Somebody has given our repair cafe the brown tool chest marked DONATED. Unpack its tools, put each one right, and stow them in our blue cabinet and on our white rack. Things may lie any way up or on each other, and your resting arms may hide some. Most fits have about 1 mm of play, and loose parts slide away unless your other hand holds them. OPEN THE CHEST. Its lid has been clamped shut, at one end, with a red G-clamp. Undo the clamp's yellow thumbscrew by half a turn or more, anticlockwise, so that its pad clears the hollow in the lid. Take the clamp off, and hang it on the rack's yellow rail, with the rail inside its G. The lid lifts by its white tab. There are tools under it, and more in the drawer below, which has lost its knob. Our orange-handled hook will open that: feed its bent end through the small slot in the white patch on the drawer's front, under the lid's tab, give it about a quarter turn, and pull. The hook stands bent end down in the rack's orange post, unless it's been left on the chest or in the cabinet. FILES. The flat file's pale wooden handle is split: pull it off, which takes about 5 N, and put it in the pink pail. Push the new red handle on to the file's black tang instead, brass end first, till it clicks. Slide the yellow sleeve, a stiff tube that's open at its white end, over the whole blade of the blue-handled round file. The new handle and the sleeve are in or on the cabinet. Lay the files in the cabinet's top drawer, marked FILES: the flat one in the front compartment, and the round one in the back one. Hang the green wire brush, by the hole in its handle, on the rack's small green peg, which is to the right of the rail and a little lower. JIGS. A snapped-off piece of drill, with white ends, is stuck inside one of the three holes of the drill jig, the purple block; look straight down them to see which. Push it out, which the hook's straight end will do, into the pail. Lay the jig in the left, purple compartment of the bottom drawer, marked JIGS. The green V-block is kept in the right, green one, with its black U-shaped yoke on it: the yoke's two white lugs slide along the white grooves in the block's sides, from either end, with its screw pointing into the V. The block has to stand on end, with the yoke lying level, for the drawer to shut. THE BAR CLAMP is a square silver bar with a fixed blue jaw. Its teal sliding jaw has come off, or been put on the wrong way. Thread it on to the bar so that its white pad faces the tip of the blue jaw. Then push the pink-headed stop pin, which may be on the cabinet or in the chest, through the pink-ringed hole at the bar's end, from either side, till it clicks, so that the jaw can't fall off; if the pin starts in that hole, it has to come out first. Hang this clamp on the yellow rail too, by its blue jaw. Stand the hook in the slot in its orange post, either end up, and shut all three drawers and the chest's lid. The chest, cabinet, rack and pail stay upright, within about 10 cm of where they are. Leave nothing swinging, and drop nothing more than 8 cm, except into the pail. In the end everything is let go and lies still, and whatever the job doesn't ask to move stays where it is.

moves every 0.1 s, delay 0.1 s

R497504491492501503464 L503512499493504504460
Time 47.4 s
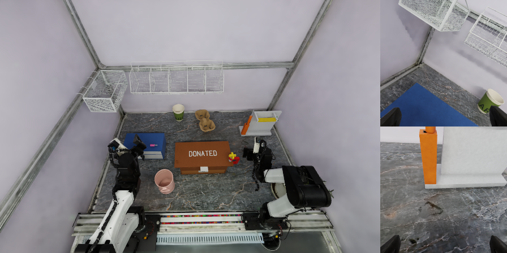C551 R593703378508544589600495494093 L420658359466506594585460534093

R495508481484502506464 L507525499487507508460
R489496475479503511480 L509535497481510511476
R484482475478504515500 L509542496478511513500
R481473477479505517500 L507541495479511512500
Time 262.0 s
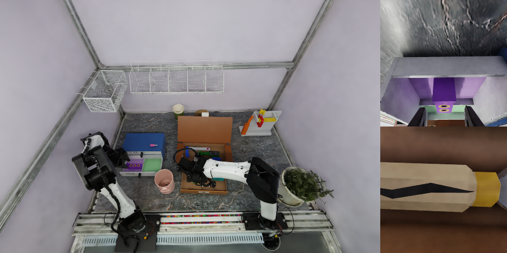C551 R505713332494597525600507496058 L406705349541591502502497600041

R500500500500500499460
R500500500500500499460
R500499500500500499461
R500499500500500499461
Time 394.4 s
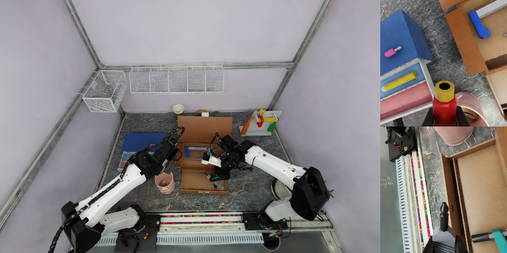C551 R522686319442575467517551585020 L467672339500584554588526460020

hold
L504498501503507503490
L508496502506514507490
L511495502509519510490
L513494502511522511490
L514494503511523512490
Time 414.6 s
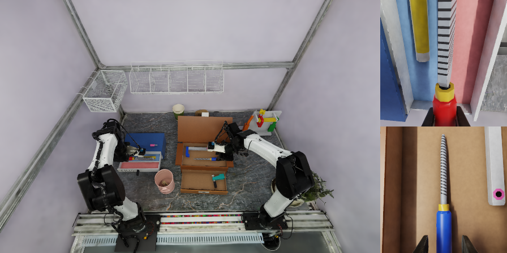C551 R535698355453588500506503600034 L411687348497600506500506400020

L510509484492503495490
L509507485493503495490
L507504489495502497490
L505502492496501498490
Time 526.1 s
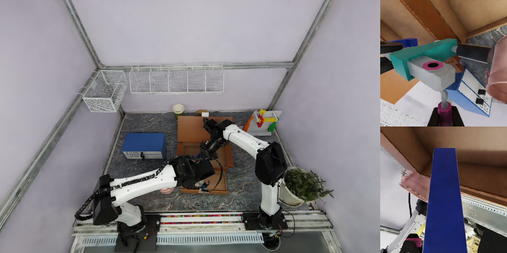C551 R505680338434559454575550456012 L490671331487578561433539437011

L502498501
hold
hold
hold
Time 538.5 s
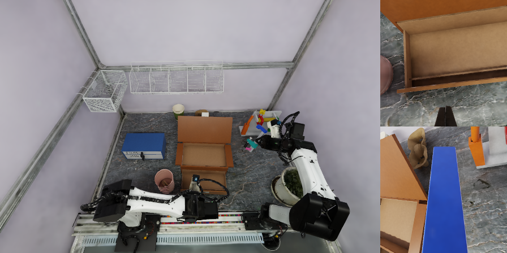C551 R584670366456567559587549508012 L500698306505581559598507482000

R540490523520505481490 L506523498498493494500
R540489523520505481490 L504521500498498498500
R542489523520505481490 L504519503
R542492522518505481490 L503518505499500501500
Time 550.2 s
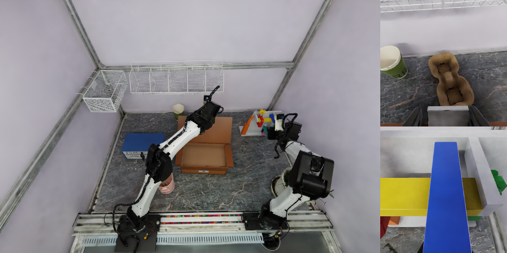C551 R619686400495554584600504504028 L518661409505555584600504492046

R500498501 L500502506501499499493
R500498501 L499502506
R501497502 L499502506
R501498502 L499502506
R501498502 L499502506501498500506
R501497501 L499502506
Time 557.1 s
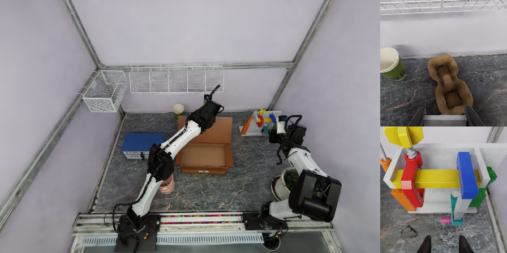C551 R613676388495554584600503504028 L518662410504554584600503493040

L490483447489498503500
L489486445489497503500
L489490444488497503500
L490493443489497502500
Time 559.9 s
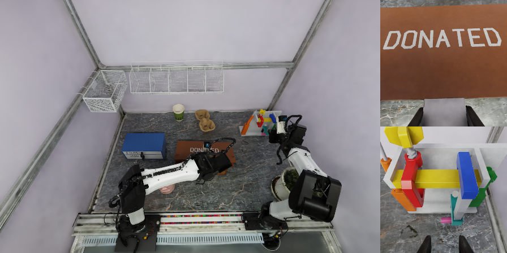C551 R613676388495554584600503504028 L515682338505581558599501490040

L503529495493498500500
L503529495493498500500
L503525496494498500500
L502525497494498500500
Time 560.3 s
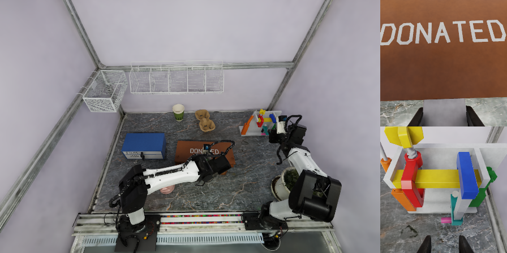C551 R613676388495554584600503504028 L515686337505583556599501489040

L502525497494498500500
L501526497494497501500
L501525497494497501500
L501522498495497501500
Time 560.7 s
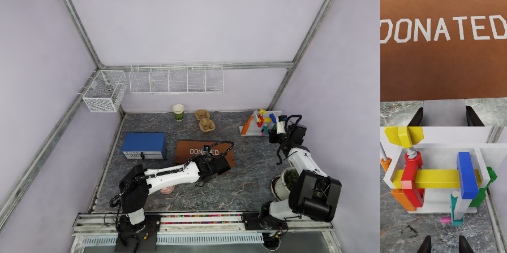C551 R613676388495554584600503504028 L515688337505583555599501489040

L501519498495497501500
L501517498495497500500
L501516499496497500500
L501515499496498500500
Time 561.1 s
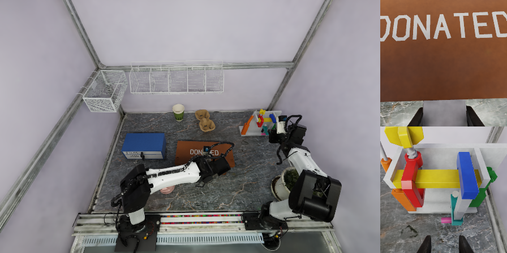C551 R613676388495554584600503504028 L515690336504584554599501490040

L501513499497498500500
L501509500
L501503500
hold
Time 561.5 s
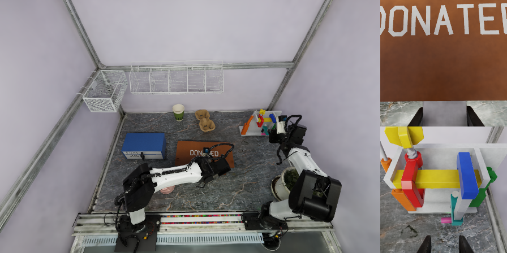C551 R613676388495554584600503504028 L515694336503586551600502491040

hold
L501498501
L501498501
L501498501
L501498500
L501498500
L501498500
hold
L501498500
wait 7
L501499501500500500521
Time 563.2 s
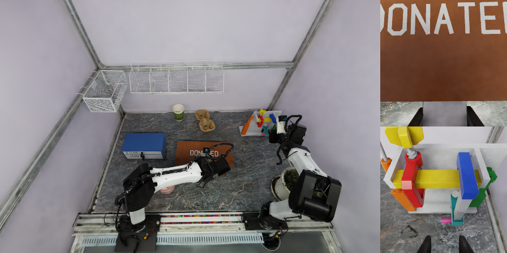C551 R613676388495554584600503504028 L515694336503586551600501492040

L501499501500500500521
L497499500500500501513
L491501498499500505500
L491501498499500505500
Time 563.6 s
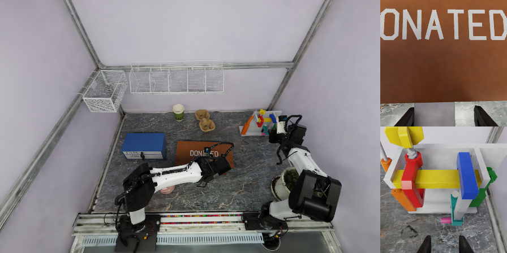C551 R613676388495554584600503504028 L518694337507586551600497491060

L491501498499500505500
L489501497499499506500
L488502496499499506500
L488489491498499505500
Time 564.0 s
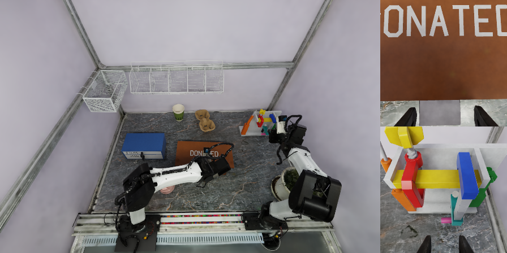C551 R613676388495554584600503504028 L516694336504586550600500491060

L488477487498498505500
L486467485498498501500
L484462483497498498500
L472466483495497496500
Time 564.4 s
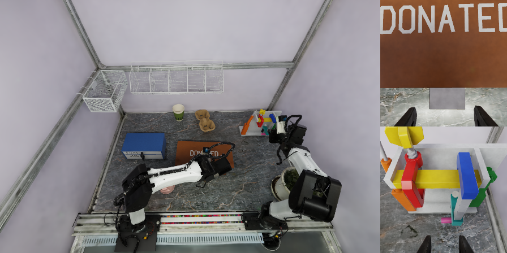C551 R613676388495554584600503504028 L515691334501587548600503492060

L464471484493495495500
L470482487493496497500
L467490489493495499500
L468496489492496500500
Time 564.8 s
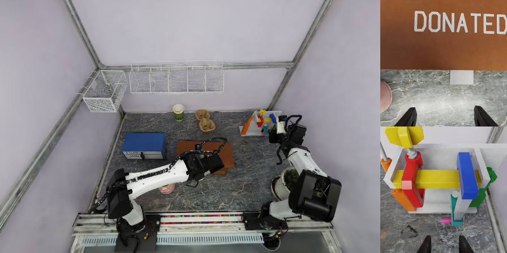C551 R613676388495554584600503504028 L506678329507589546600495495060

L472500490493497501500
L474496490494497500500
L478497491495497500500
L480498492495497500500
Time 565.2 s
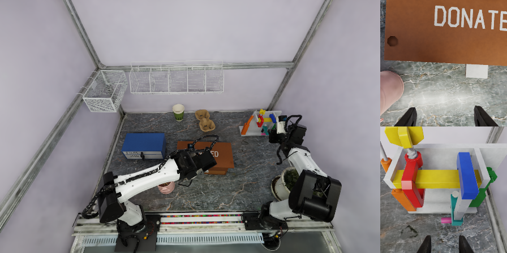C551 R613676388495554584600503504028 L499676328507591541600494498060

L481499493495497500500
L484500493496498500500
L485500494496498500500
L487501494496499501500
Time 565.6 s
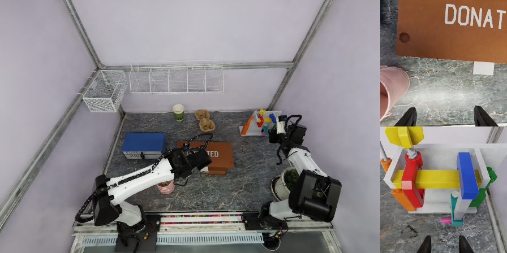C551 R613676388495554584600503504028 L495674327507592539600492500060

L487500495497498501500
L486499495497498500500
L488500496
L490501497
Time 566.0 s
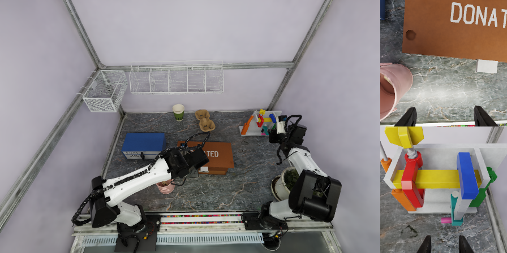C551 R613676388495554584600503504028 L493673326508592538600491502060

L493503496
L495505497
L495505497
L495504497
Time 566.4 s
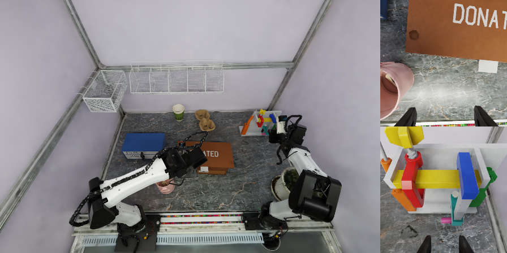C551 R613676388495554584600503504028 L492672326508592538600490502060

L495503498
L497501498
hold
hold
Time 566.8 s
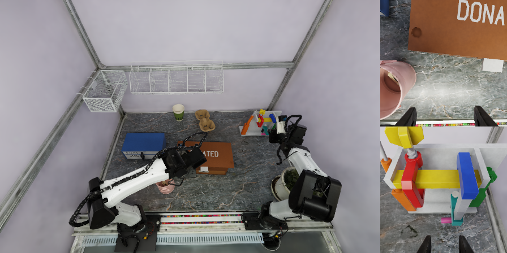C551 R613676388495554584600503504028 L491673325507593536600492503060

hold
hold
hold
hold
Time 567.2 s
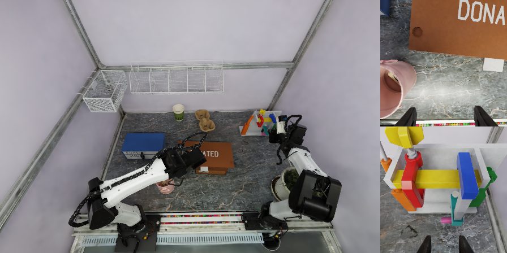C551 R613676388495554584600503504028 L491673325507593536600492503060

hold
hold
hold
hold
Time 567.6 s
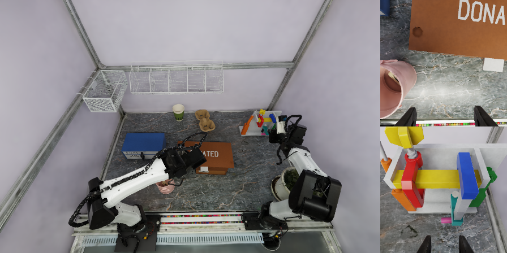C551 R613676388495554584600503504028 L491673325507593536600492503060

hold
hold
hold
hold
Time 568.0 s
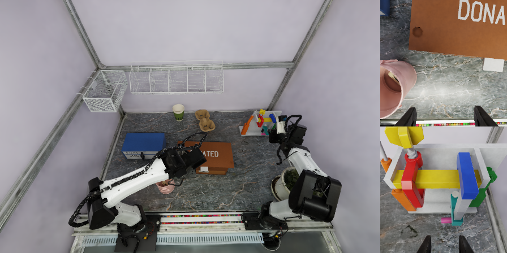C551 R613676388495554584600503504028 L491673325507593536600492503060

done
